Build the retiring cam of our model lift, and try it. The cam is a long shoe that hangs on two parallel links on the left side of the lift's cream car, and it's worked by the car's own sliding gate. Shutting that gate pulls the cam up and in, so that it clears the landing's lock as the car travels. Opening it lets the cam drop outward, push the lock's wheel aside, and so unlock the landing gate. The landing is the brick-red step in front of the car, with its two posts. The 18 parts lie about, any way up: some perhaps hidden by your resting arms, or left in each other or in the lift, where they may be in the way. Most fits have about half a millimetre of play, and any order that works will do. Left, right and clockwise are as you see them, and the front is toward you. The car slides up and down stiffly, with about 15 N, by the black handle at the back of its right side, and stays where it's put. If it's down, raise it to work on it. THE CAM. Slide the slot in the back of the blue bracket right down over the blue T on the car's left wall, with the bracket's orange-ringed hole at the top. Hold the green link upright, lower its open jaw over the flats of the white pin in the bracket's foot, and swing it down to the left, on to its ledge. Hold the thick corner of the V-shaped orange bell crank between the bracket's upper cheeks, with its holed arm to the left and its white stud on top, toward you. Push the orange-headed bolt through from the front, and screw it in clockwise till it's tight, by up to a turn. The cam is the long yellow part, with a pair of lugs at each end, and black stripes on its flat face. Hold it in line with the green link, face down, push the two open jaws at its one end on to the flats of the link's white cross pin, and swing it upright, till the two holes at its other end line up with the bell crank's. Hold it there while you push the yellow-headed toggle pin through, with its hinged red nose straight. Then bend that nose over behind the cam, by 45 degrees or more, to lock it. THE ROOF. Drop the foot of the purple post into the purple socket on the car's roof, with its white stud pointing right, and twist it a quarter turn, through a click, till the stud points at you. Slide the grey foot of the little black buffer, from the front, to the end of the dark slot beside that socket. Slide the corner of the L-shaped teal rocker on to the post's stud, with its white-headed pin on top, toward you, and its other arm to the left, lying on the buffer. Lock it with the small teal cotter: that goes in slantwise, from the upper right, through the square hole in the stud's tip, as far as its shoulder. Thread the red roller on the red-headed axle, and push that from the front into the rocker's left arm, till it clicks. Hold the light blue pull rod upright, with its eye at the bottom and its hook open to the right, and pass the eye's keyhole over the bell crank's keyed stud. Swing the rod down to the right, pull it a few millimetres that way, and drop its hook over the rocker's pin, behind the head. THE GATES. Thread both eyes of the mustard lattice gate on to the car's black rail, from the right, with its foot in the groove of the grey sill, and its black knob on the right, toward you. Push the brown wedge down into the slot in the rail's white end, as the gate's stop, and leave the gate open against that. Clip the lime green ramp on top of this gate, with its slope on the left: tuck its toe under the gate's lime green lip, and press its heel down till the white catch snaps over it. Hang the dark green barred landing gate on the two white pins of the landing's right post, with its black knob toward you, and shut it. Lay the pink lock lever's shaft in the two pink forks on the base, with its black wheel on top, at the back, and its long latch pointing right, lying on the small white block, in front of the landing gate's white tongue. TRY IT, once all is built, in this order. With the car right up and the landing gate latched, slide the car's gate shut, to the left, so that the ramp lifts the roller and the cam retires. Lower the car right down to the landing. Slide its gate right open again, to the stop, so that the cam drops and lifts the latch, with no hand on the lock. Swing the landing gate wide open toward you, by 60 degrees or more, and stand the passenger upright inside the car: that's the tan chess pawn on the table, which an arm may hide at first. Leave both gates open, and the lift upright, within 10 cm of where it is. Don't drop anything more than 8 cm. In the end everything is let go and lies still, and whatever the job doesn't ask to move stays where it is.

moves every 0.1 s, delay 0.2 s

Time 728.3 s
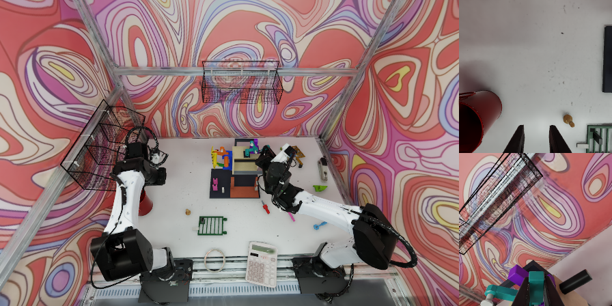C551 R540647380502500600572569498012 L427675357505591540600495501022

R497496501
R497496501
R498496501
R499498500
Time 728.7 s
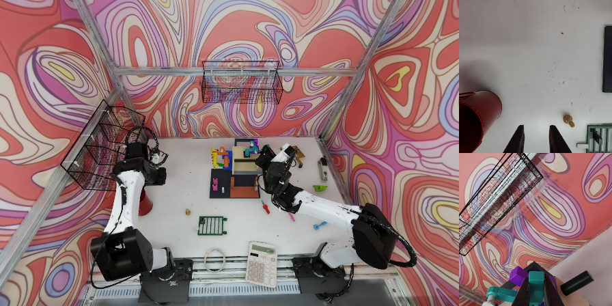C551 R540646380503499600572570499012 L427675357505591540600495501022

hold
hold
hold
R497502500499499500490
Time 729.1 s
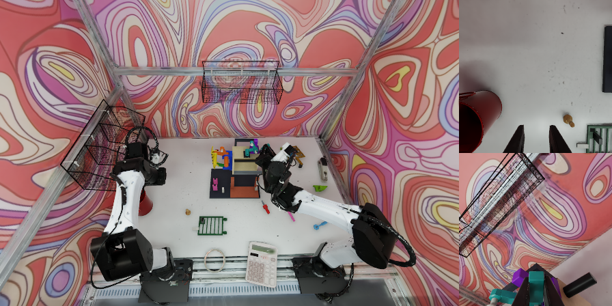C551 R540646380503499600571570499012 L427675357505591540600495501022

R496503500499498499490
R496503500
R496502500
R497502500
R497502500
R497502500
R497502500
R497502499
R497501499
R498501499
R498501499
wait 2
